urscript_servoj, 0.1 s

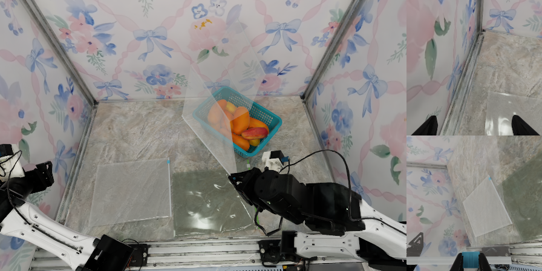R joints 73 59 87 -68 25 99, 138 -88 361, 59 55 -59, -31 -53 -79, 14. L joints 65 61 75 -59 41 33, 209 494 318, 82 21 -53, 25 -97 1, 75. Camera -85 -2 918, 55 -1 -84, -3 -100 -1
servoj([1.2761, 1.0302, 1.5211, -1.1914, 0.4313, 1.7224]) # right
rq_move(217) # right
servoj([1.1426, 1.0695, 1.3090, -1.0326, 0.7085, 0.5735]) # left
rq_move(50) # left

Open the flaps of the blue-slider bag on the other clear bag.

servoj([1.3227, 1.1704, 1.6087, -1.2802, 0.5052, 1.6349]) # right
rq_move(255) # right
